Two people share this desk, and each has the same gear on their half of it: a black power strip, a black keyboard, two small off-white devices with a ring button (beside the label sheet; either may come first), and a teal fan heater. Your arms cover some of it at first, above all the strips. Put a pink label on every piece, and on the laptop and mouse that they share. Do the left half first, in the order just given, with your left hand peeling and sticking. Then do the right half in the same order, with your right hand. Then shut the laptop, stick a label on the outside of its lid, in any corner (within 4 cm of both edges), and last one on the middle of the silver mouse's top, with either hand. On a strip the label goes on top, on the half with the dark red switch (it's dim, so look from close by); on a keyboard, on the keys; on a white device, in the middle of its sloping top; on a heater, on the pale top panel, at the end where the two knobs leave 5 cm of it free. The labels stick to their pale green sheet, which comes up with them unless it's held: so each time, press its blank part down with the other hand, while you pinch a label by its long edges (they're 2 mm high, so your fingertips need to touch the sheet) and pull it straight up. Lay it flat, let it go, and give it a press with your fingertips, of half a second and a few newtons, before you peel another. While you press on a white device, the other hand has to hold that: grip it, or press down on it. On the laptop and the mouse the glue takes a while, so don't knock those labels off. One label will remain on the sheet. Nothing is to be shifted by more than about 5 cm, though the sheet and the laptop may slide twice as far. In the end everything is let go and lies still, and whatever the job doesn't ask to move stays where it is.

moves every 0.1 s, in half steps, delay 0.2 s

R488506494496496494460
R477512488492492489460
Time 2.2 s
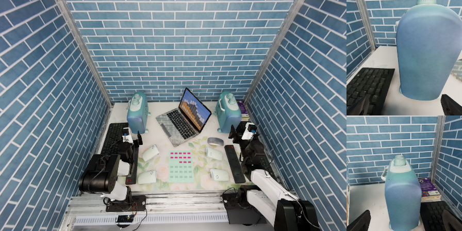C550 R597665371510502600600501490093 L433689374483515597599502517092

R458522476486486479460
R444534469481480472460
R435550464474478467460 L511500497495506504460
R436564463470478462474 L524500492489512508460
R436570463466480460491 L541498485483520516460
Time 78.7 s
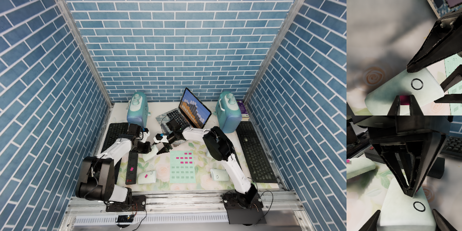C550 R472707354418541459455500589065 L464706353538589524592466480010

L498510483493500501514
L498510483493500501510
L498510483493500501508
L498506490
L498506490
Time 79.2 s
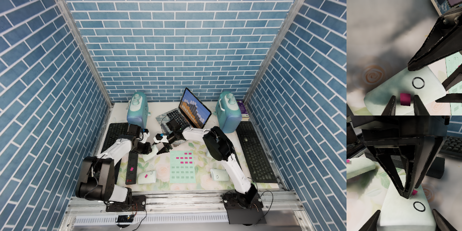C550 R472707354418541459455500589065 L464707352538589523592466480021

L498506490
L497500489
L495494488
L492488489
L492482489
L495482497
L497478505
L497476514510502498500
L497476519512502499500
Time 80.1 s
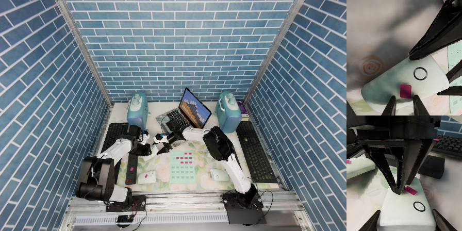C550 R472707354418541459455500589065 L463708348537591517592466483020

L499476520512502499500
L499474520513502497500
L499476520512500499500
L500478518510500498500
L503486513507502499500
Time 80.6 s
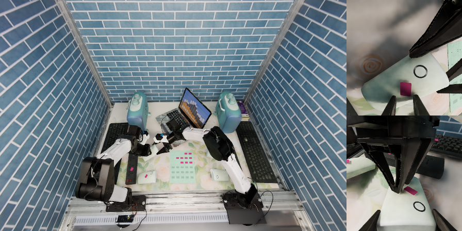C550 R472707354418541459455499589065 L463706349537591519592466482020

L502496505
hold
hold
L501500507501500498479
L501498512501500498479
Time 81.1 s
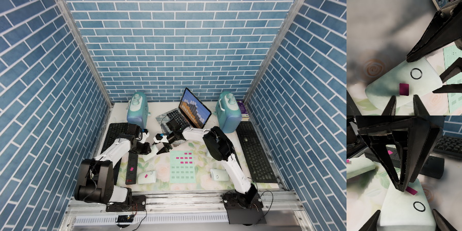C550 R472707354418541459455499589065 L463705350538590521592466480020

L503504513501500498493
L505510512
L507520504
L509526500
L509528496
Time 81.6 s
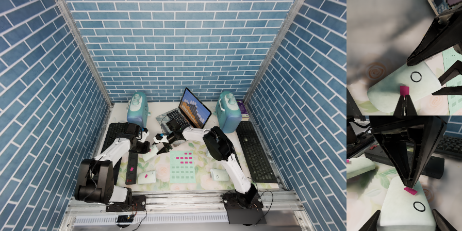C550 R472707354418541459455499589065 L463704352538590523592467480000

L510534489494500499500
L508536484491498500500
L506532483491498500500
L506528485491498500500
L505524487491498500500
